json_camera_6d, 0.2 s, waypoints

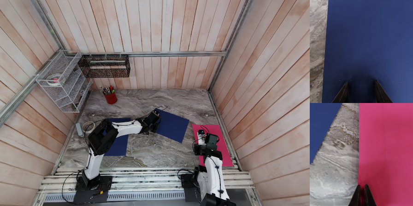R 289 292 863, 2 17 98, 100 -2 -2, 8. L -10 172 992, 23 12 97, 90 34 -26, 40. Camera 890, -1 -64 -77
{"right": {"position": [0.289, 0.292, 0.863], "rotation": [-0.017, -0.985, 0.172, 1.000, -0.020, -0.017], "gripper": 0.008}, "left": {"position": [-0.010, 0.172, 0.992], "rotation": [0.357, -0.934, 0.027, 0.905, 0.338, -0.259], "gripper": 0.040}}

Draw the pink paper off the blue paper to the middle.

{"right": {"position": [0.289, 0.296, 0.864], "rotation": [-0.025, -0.985, 0.171, 1.000, -0.026, -0.008], "gripper": 0.000}, "left": {"position": [-0.034, 0.148, 0.974], "rotation": [0.340, -0.940, 0.001, 0.905, 0.327, -0.270], "gripper": 0.040}}
